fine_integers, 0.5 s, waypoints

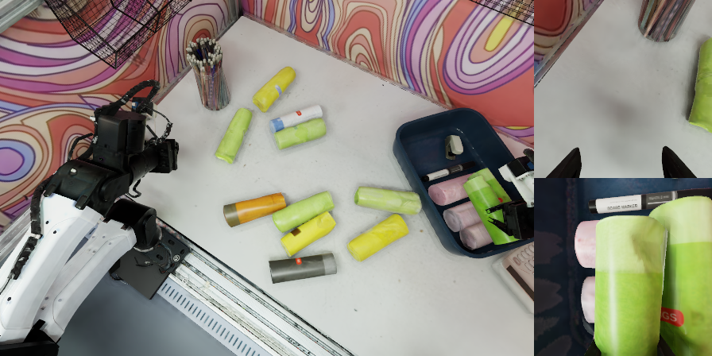R 452 -318 92, 19 37 -91, 74 -66 -12, 33. L 179 378 114, 60 33 -73, 49 -87 1, 60. Camera 42 -5 699, 32 22 -92, 55 -84 -1
45186,-31796,9169,-25941,-11239,-4709,3316,17891,37754,11449,-26783,-7086,-10550,5968

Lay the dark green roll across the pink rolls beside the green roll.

45059,-30595,7377,-25224,-11194,-4565,4910,17893,37745,11444,-26794,-7091,-10544,6056
